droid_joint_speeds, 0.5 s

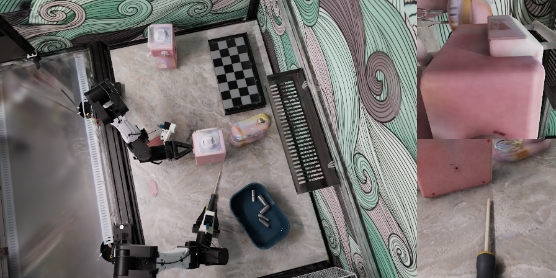R joints -8 107 46 -1 -67 -58, 355 -198 83, 32 88 -34, 94 -35 -2, 39. L joints -62 110 34 74 -64 -90, 307 41 154, 100 2 -1, 1 -4 100, 33. Camera 343 -236 1417, 3 23 -97, 99 -13 0

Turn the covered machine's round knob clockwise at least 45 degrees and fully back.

[0.00, 0.00, 0.00, 0.00, 0.00, 0.00, 0.57, 0.00, -0.01, 0.00, -0.01, -0.01, -0.01, 1.00]
